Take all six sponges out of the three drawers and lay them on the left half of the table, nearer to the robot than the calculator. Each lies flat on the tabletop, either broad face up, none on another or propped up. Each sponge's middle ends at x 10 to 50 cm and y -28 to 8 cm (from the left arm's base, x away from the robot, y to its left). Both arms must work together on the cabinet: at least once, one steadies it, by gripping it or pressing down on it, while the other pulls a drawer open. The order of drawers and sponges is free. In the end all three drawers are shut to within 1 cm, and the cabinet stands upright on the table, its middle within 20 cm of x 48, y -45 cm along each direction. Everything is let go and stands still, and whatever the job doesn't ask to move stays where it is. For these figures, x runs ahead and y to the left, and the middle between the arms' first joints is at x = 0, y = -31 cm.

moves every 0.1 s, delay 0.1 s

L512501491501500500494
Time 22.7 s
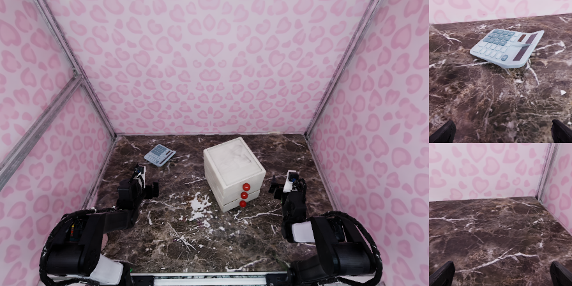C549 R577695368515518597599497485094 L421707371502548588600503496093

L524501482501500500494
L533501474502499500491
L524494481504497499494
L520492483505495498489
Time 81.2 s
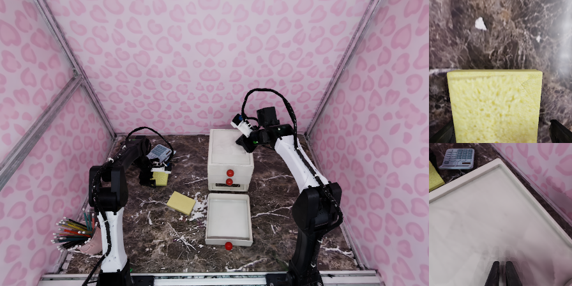C549 R524667395444570545560496580008 L427720380523597498502498400090

R509527493490503495500 L499456499
R509527493490503495500 L499470495
R509527493490503495500 L499482493
R509527493490503495500 L499483497
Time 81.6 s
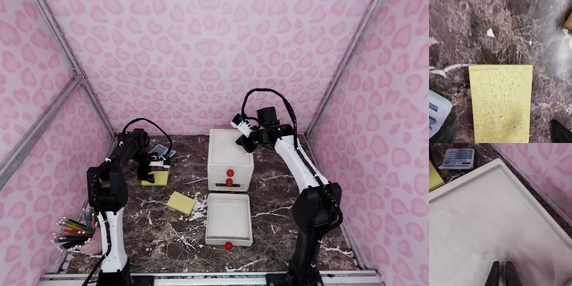C549 R524667395444570545560496580008 L427712381523597497502497400090

R509527493490503495500 L499483500
R509527493490503495500 L499483502504500500500
R509527493490503495500 L498484503504500500500
R509527493490503495500 L499485503504500500500
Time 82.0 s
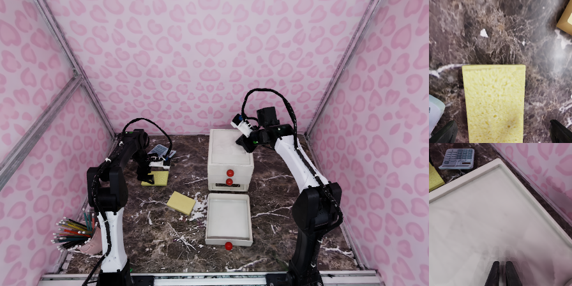C549 R524667395444570545560496580008 L427711379523597496502495400090

R509527493490503495500 L499488503503500500500
R509527493490503495500 L499494502
R509527493490503495500 L499500501
R509527493490503495500 L500503499
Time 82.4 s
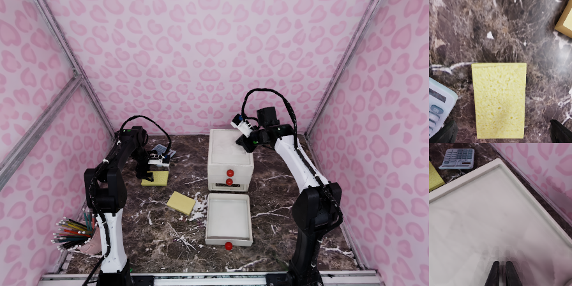C549 R524667395444570545560496580008 L427707380523597499502499400090

R509527493490503495500 L500503499
R509527493490503495500 L500503499
R509527493490503495500 L500503499
R509527493490503495500 L500503499
R509527493490503495500 L500503499
R509527493490503495500 L500503499
R509527493490503495500 L500503499
R509527493490503495500 L500503499
R509527493490503495500 L500503499
R509527493490503495500 L500503500
R509527493490503495500 L500502500
R509527493490503495500
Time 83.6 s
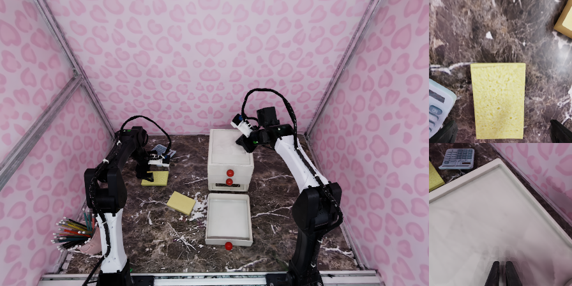C549 R524667395444570545560496580008 L427707380523597499502499400090

R509527493490503495500
R509527493490503495500 L509502488501495499494
R509527493490503495500 L517501476502491498494
R509527493490503495500 L523497468504487497500
R509527493490503495500 L522486485509488498500
R509527493490503495500 L522483490511487497494
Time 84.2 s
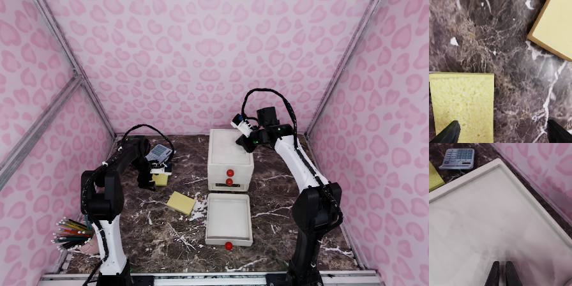C549 R524667395444570545560496580008 L431711368524597496507494400084

R509527493490503495500 L522488489510485497494
R509527493490503495500 L524494477508483496494
R509527493490503495500 L521493485507485497500
R509527493490503495500 L522490488508484496491
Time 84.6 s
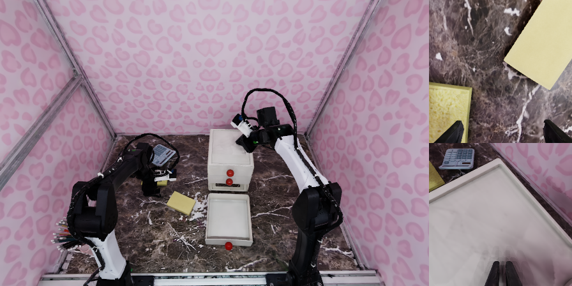C549 R524667395444570545560496580008 L439709357526596504519499402076

R509527493490503495500 L522490488509483496493
R509527493490503495500 L525493479508481496500
R509527493490503495500 L521492485507484497500
R509527493490503495500 L520491488508483497494
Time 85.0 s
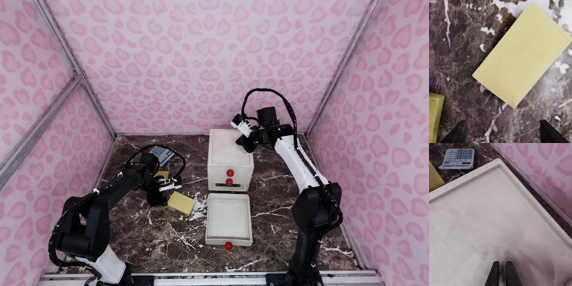C549 R524667395444570545560496580008 L446709349528595510529501404070

R509527493490503495500 L519493488508481497494
R509527493490503495500 L520495479507480497495
R509527493490503495500 L517493487507483498500
R509527493490503495500 L516492489508482498494
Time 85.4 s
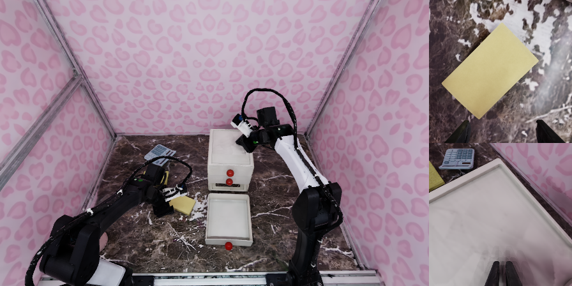C549 R524667395444570545560496580008 L455708338530594517540503409063

R509527493490503495500 L517493488508480497494
R509527493490503495500 L520495480508478497494
R509527493490503495500 L516493488508481497500
R509527493490503495500 L516492491508479497491
